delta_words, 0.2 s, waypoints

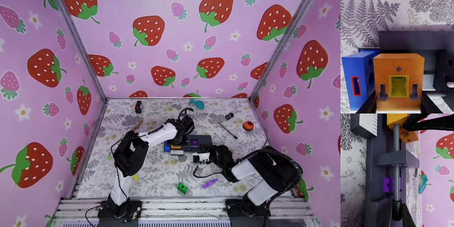R 185 832 430, -48 43 77, 1 -87 49, 14. L 33 814 447, 1 97 24, 100 0 -2, 56. Camera 883, 0 77 64, 100 0 0

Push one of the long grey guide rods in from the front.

R left 12 up 3 away 4 tipaway 0 close 14 L right 0 close 41
